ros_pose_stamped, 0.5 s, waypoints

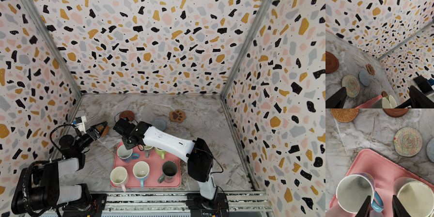R 252 82 162, 39 24 -89, 50 -86 -1, 32. L 322 237 208, 77 -63 7, -41 -41 81, 92. Camera -137 -56 886, 65 -2 -76, -1 -100 2
right_pose: {position: {x: 0.2524, y: 0.0823, z: 0.1622}, orientation: {x: -0.940, y: -0.251, z: -0.223, w: 0.066}}
right_gripper: {position: 0.0319}
left_pose: {position: {x: 0.3218, y: 0.2373, z: 0.2076}, orientation: {x: 0.676, y: 0.089, z: 0.500, w: 0.535}}
left_gripper: {position: 0.0922}

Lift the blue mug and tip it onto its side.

right_pose: {position: {x: 0.2451, y: 0.0903, z: 0.1615}, orientation: {x: -0.943, y: -0.258, z: -0.202, w: 0.054}}
right_gripper: {position: 0.0316}
left_pose: {position: {x: 0.3231, y: 0.2352, z: 0.2244}, orientation: {x: 0.665, y: 0.066, z: 0.500, w: 0.551}}
